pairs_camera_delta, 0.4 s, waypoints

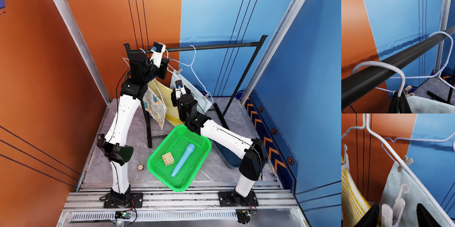R 49 -130 743, -10 -78 62, 97 -20 -10, 51. L -18 -251 673, 58 -62 53, 81 52 -28, 3. Camera 877, 0 -64 -77

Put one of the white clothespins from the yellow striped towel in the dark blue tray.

R: position x=-3 y=-2 z=+14 rotation rx=-1.1 ry=+1.5 rz=-1.9 grip=-1 | L: position x=+0 y=+2 z=+3 rotation rx=-1.8 ry=-0.2 rz=+0.0 grip=-3
